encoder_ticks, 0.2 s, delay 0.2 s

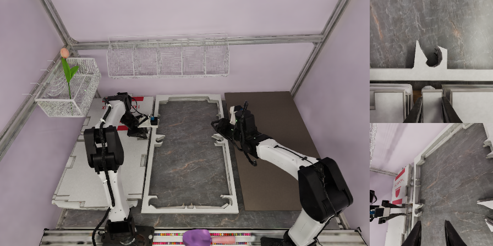R joints 28 103 68 6 -16 52, 441 -24 164, 62 63 -47, 5 -63 -77, 31. L joints 10 125 107 -74 22 94, 422 314 86, 3 -38 -93, -100 -10 0, 27. Camera -93 46 876, 60 8 -79, 9 -100 -3
2369,3222,2822,2114,1866,2643,31,2158,3470,3269,1211,2302,3121,27

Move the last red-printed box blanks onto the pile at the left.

2369,3222,2822,2114,1866,2643,30,2189,3464,3287,1183,2279,3171,0
